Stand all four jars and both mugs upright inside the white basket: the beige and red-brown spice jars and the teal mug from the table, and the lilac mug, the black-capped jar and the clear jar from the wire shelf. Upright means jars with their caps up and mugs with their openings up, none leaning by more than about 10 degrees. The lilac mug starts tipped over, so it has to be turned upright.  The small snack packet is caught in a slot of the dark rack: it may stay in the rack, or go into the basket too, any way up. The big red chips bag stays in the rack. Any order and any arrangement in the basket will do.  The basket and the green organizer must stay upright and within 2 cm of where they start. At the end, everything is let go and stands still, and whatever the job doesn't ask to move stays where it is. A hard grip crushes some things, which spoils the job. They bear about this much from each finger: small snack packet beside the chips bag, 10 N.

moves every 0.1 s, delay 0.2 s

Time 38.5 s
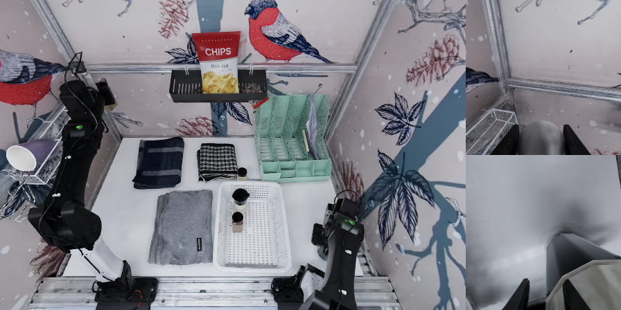C551 R578703320510598517595496469025 L385603419474497597597500526042

R500498499499500500488 L539480472507499501500
R500494500500500500490 L538481472508499501500
R499480500500499500493 L537483472508499501500
R499466500501499499495 L536484473508499501500
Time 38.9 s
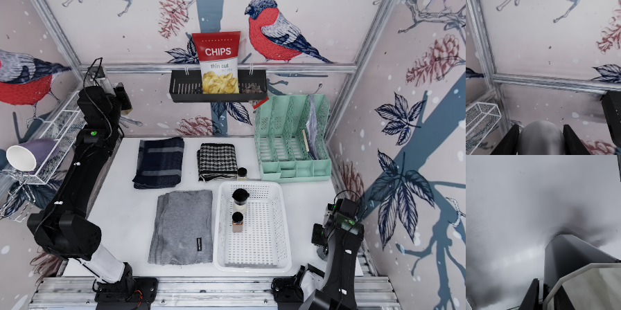C551 R578703320510598517595496469008 L402605414478498597598500522042

R498453501503498498495 L530484474508499501500
R497449500503497498495 L526484475508498501500
R494454496502496499504 L520483477508498500500
R489455494504491497500 L522484476507498500500
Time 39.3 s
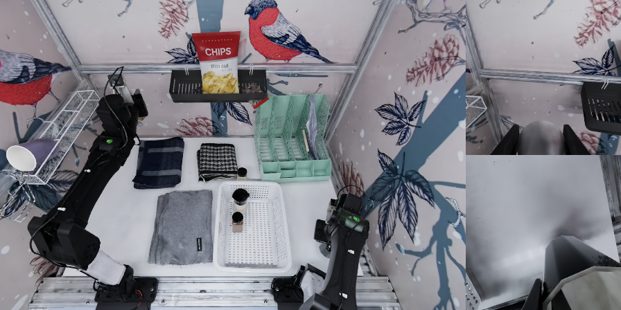C551 R578692322512597520595495470008 L413608411480497598598501520042

R485456493507487496500 L526487476507499500500
R486466493507489496500 L519485478507499500500
R486464495509487495500 L521488478507499500500
R485462497510485494500 L523489477507499499500
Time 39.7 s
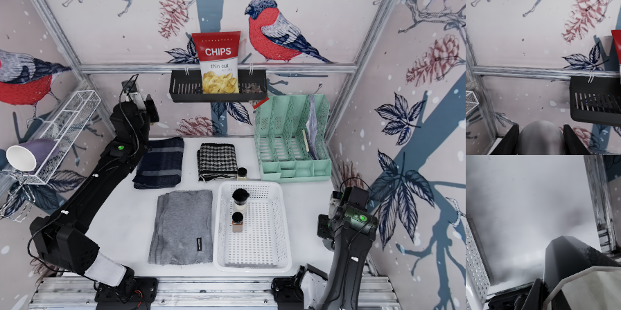C551 R575678321513595529598493479008 L424612407482497598598502518042

R486460499512485493500 L527493475507499499500
R487462500512487493500 L533494475506500498500
R491475499508491496500 L532494475507499498500
R495486499504495498500 L529494476507498498500
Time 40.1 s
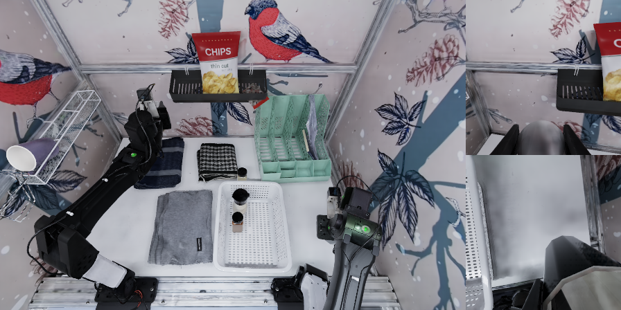C551 R572669321515590541599488491008 L434616404484497599599502516042

R498492500502498499500 L528496477506498498500
R499493500 L528499479505499498500
R500493501 L529502480505499498500
R500493501 L530507482504499498500
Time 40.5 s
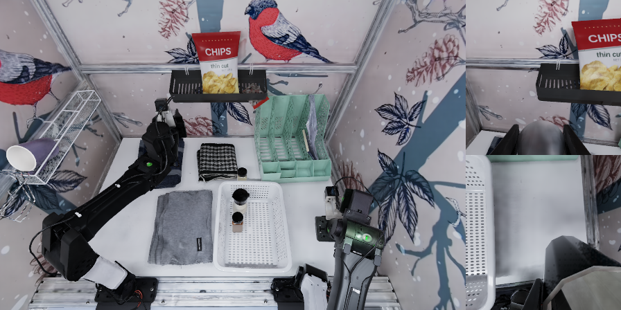C551 R570667320514589543599487495008 L446619399486494599599501514042

R500493501 L533511484502499498500
R500494501 L534514485501500499500
R500497500 L534515485501500499500
L533515485501500499500
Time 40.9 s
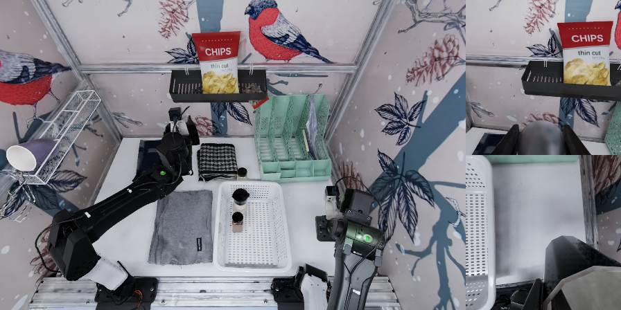C551 R570665320514588544599487495008 L457623394488493599599498512042

L534514485502500499500
L534515484501501499500
L534515484501501498500
L534515484
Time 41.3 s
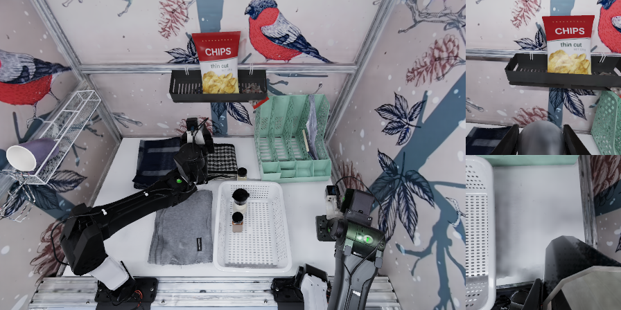C551 R570665320514588545599487495008 L471629389491493599600497509042

L534515484501501498500
L535514484
L535511483502501497500
L535508483502501497500
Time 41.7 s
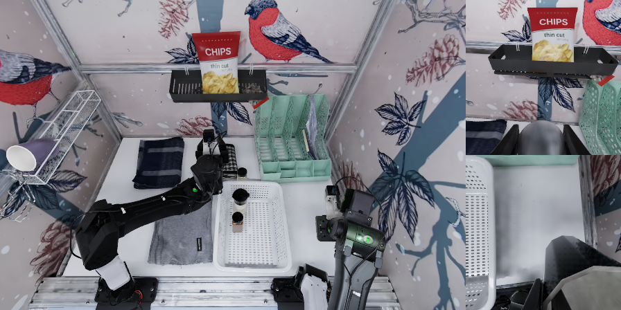C551 R570665320514588545599487495008 L482636385493494600600497506042

L536505483502502496500
L536502483502502495500
L536502483502502495500
L536505483502502495500
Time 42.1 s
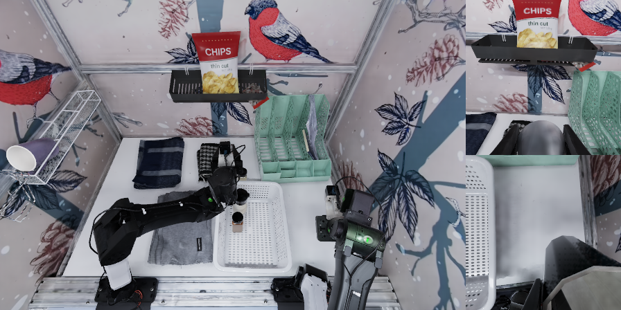C551 R570665320514588545599487495008 L494643380497494600600496503042

L536509483502502496500
L536511483501502496500
L536512483501503497500
L535511483501503497500
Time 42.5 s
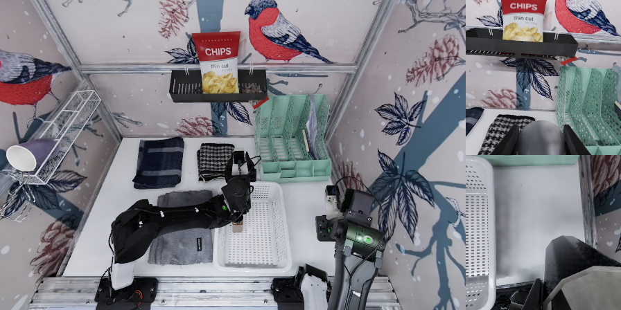C551 R570665320514588545599487495008 L506649376500493600600493500042

L534513483501503497500
L534515483500503498500
L533519483500503499500
L532521483500503499500
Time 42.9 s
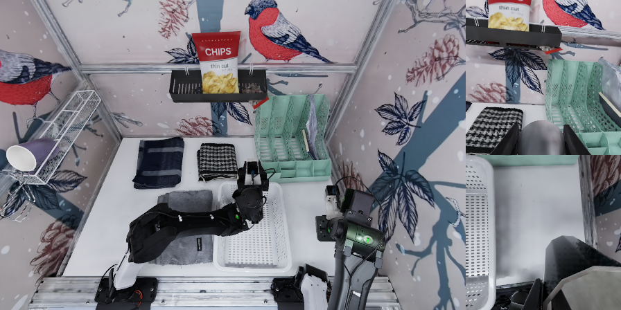C551 R570665320514588545599487495008 L518657370504493600600491496042

L528525484500503500500
L525528484499503500500
L518531486499503502500
L513533487499503502500
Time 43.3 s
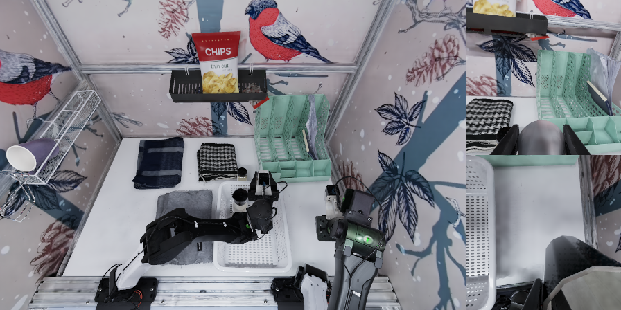C551 R570665320514588545599487495008 L526666367507494600599492493042

L507535489499502503500
L503539490498502504500
L501532492498502504500
L501531492498502504500
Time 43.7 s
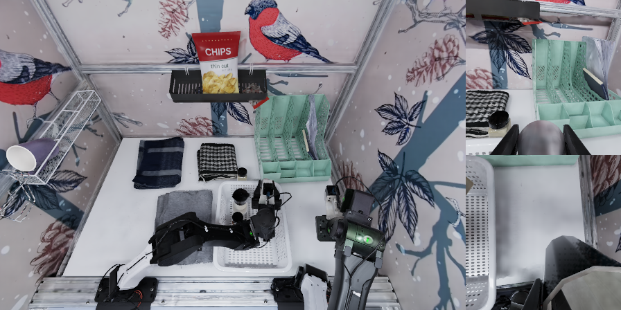C551 R570665320514588545599487495008 L528676364509495599599495491042

L502527492499502503500
L502526491499503503500
L503524491499503504500
L503522492499503504500
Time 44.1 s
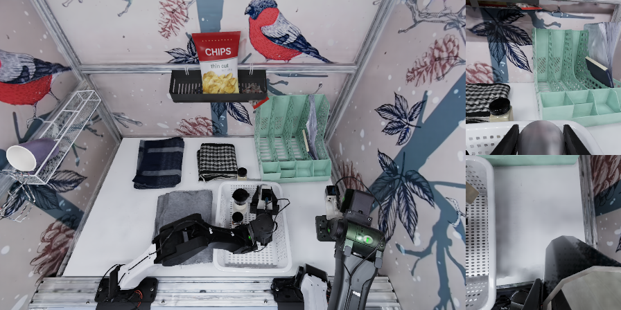C551 R570665320514588545599487495008 L527685364509497600600498491042

L505517493499503503500
L504516493499503502500
L504516493499503502500
L504517493499503503500
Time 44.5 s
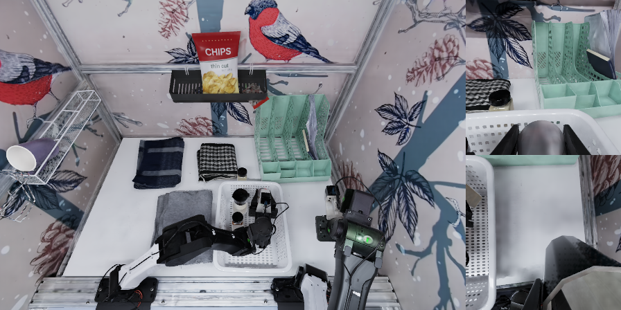C551 R570665320514588545599487495008 L527688363510497599600499490042

L504515493499502503500
L504515493499502503500
L504514493500502502500
L504511493500502502500
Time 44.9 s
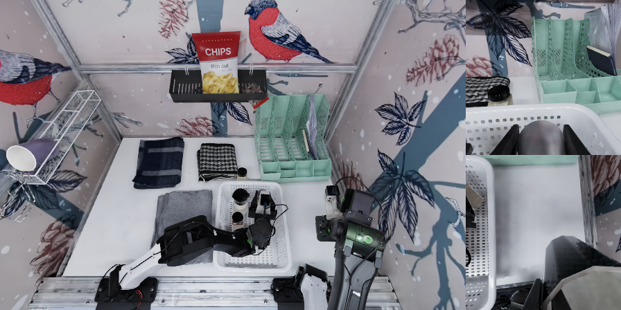C551 R570665320514588545599487495008 L527691363510498599599500490042

L504509493500502502500
L504506493499502503500
L504505494499502503500
L504505494499502503500
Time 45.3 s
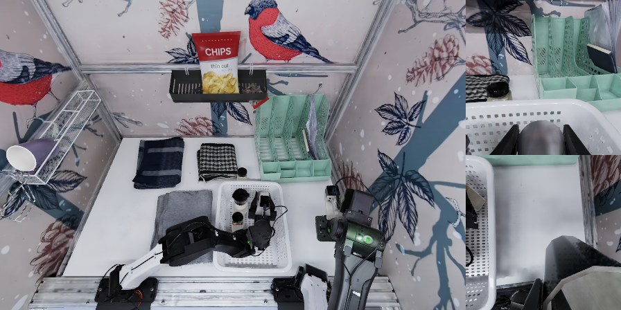C551 R570665320514588545599487495008 L527693363510497599599499490042

L504506494499502503500
L504505494499502503500
L503505496499502503500
L501504498
L500502501
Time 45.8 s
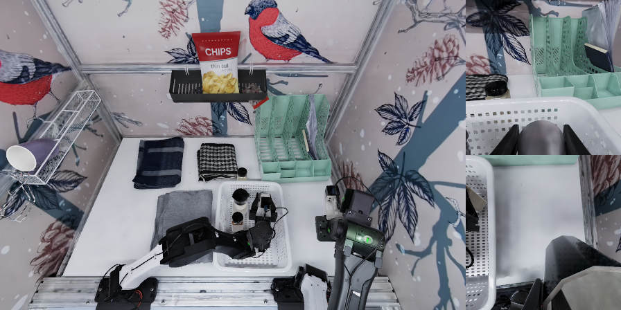C551 R570665320514588545599487495008 L528694361512498599599500488042

hold
L499499501
L499498501
L499498501
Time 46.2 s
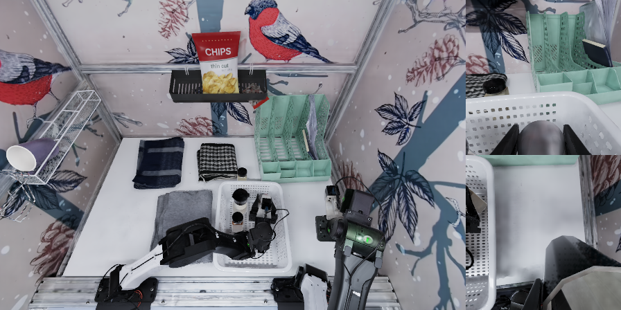C551 R570665320514588545599487495008 L528695361513499599599502487042

L499498501
L499498501
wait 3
L500498500500500499521
L500498500501500499521
L500499500500499500514
hold
hold
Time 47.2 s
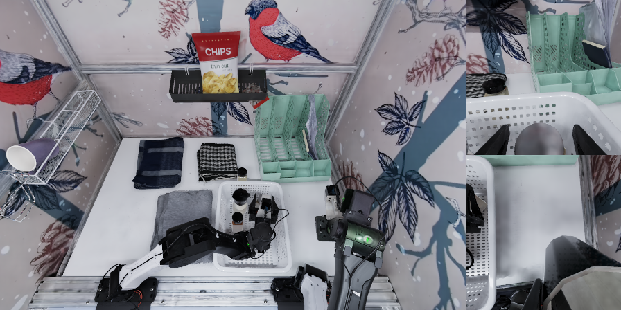C551 R570665320514588545599487495008 L528694361513498599599500487062

hold
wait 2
L500491499
L500481499
L500465498
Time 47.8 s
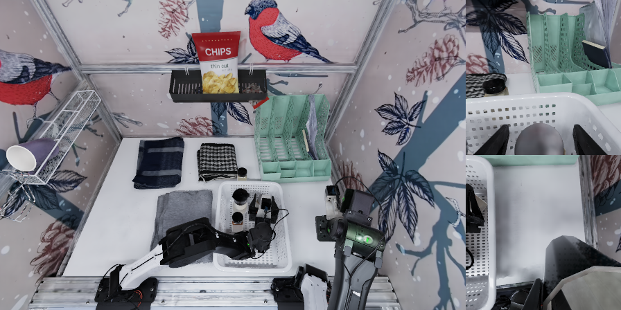C551 R570665320514588545599487495008 L528695361513499599599501487062

L499450497
L499447496500499497500
L498449495499499497500
L497454494
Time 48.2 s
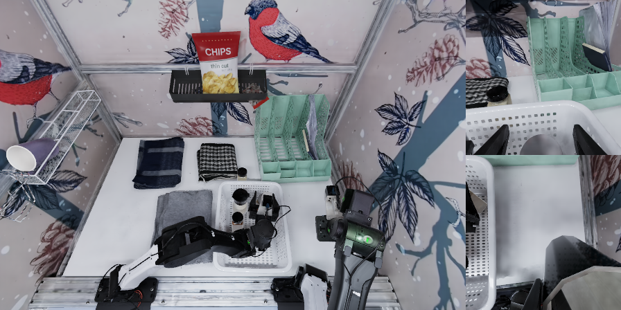C551 R570665320514588545599487495008 L528685361512499599599502488062

L487460493497498498500
L478462493496497498500
L480473494497498498500
R491501503500497500500 L474482494496497499500
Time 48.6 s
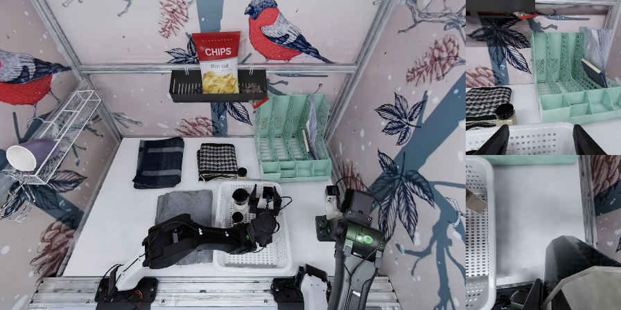C551 R570665320514588545599487495008 L525671360511500599599499489062

R482502506499493500500 L469490495495497500500
R471503509499489500500 L461492495494496501500
R469503510498490500500 L456485495494496498500
R467502510497491500500 L455482496494496497495
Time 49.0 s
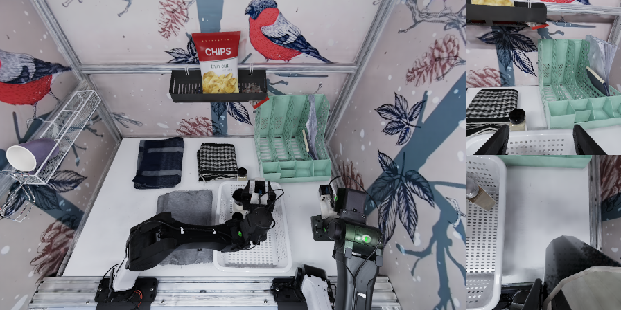C551 R561665322506588546599487511008 L516663358509505599600496491062

R468501512496493499500 L453485497494495497495
R468498512496493499500 L452491499494495498495
R468493512497493499500 L452496500494495499500
R467490512498491499500 L452498499494495500500
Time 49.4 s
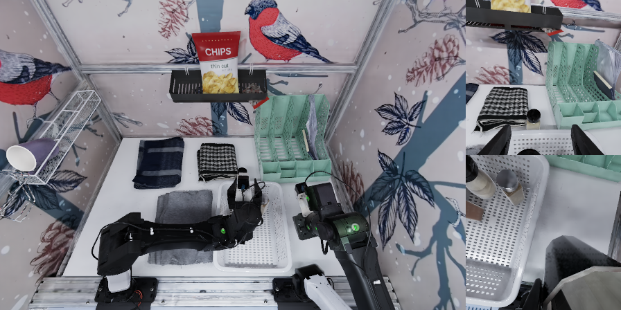C551 R549667324499591541595489528008 L504656356507508599599491494057

R465491511497488500500 L453496499494495500500
R464495510496486499500 L453495498494496499500
R462496509496484500500 L453496498494496500500
R458498508496481501500 L453497498493497500495
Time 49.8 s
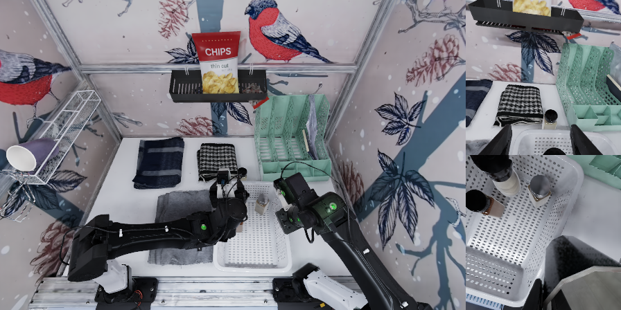C551 R536667327494594533589490545008 L488650355502513599599487500056

R457500508496480502500 L454498498493497500495
R460509508496480502500 L454499497493497501500
R463517507496481502500 L454500497493497501500
R472527506497485502500 L455501496493498502500
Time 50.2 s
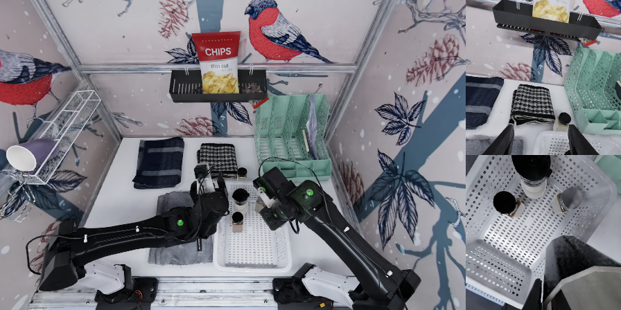C551 R525669329489596526580493560008 L476645355500517599599483503052

R480536504497489500500 L455501497493498502500
R489541503497494500500 L455501496493498502495
R493541504499497500500 L456500496494498502495
R495541505500499501500 L457501496494498502500
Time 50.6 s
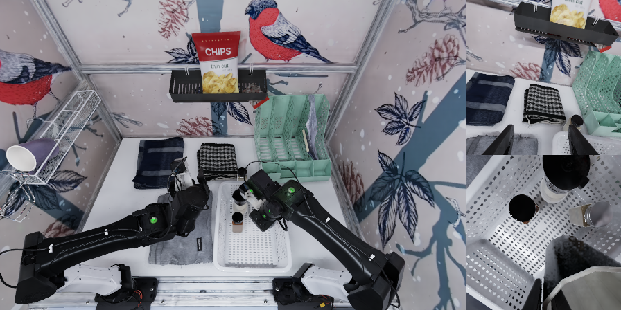C551 R519682329488597520573495569008 L460640354497521598598480507049

R496540506501500501500 L457501496493498502500
R496537507 L458501497493499503500
R496535507501500501500 L459500496493499502500
R495528507 L460498496494500502495
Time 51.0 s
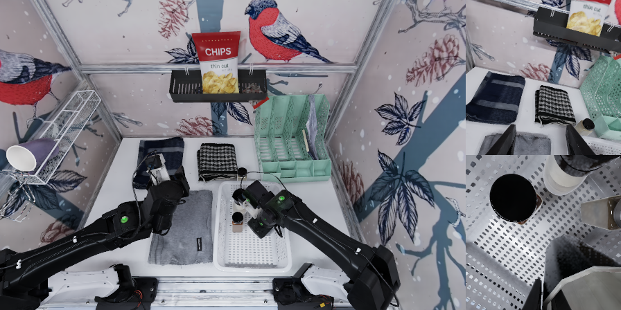C551 R520694329490598518572495569008 L447637353494524597597479511047

R495522508 L460496496494500502495
R497513506 L461494496494501502500
R499506505 L462491496495501502500
R499506504 L464490496495502501500
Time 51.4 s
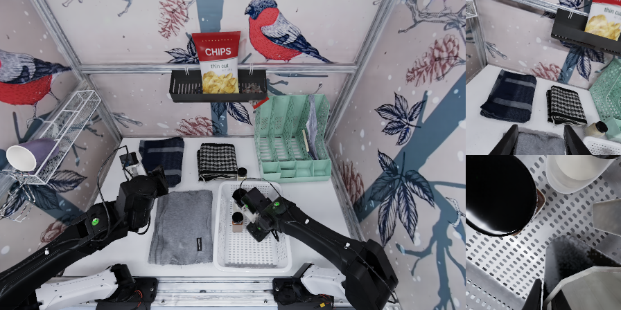C551 R519701329489598518572495569008 L430634352490529595596478516043

R499506504 L464490496495503501500
R499506504 L466491496495503501500
R499506504 L467491495495504501500
R499506504 L470491496494505501495
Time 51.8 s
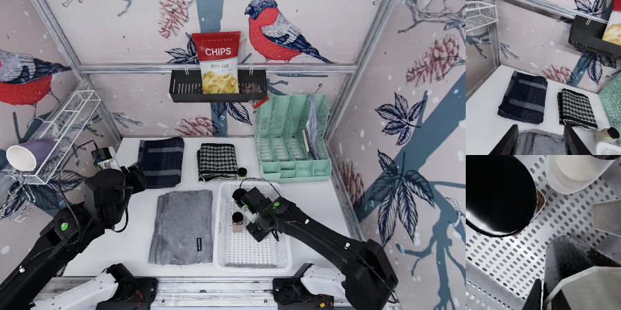C551 R519701329489598518572495569008 L415630351486532594595477522043

R499506504 L470491496494506500495
R499506504 L472490496495507500500
R499506504 L474491497495508499500
R499506504 L477492498495510499500
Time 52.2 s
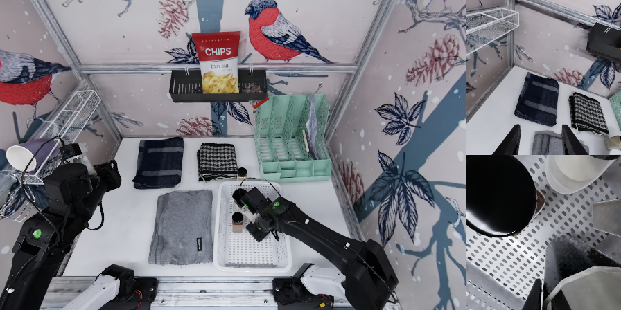C551 R519701329489598518572495569008 L401626348481535592593476528039

R499506504 L478492501495511499500
R499506504 L478493502495511498500
R499506504 L478493502496511498500
R499506504 L478491502496511498500
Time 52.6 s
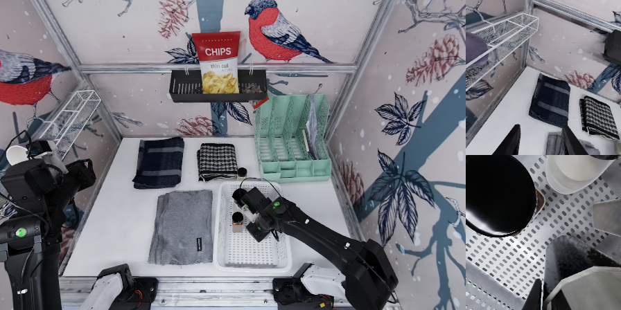C551 R519701329489598518572495569008 L387622346478539589591476533039

R499506504 L477490501497510498500
R499506504 L475490501497509498500
R499506504 L473491500497508498500
R499506504 L473493501497507498500
